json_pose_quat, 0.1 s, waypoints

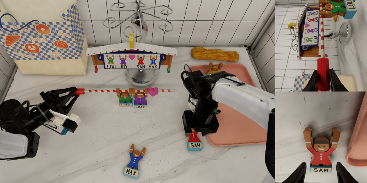R 275 -207 43, -18 1 -98, 0 -100 0, 55. L 374 207 154, 67 -74 0, -4 -4 -100, 20. Camera 4 5 714, 56 -1 -83, -1 -100 1
{"right": {"position": [0.275, -0.207, 0.043], "rotation": [0.002, -0.996, 0.001, 0.088], "gripper": 0.055}, "left": {"position": [0.374, 0.207, 0.154], "rotation": [0.235, -0.273, 0.653, -0.666], "gripper": 0.020}}

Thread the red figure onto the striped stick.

{"right": {"position": [0.275, -0.207, 0.026], "rotation": [0.002, -0.996, 0.001, 0.087], "gripper": 0.056}, "left": {"position": [0.374, 0.207, 0.153], "rotation": [0.231, -0.275, 0.652, -0.668], "gripper": 0.000}}
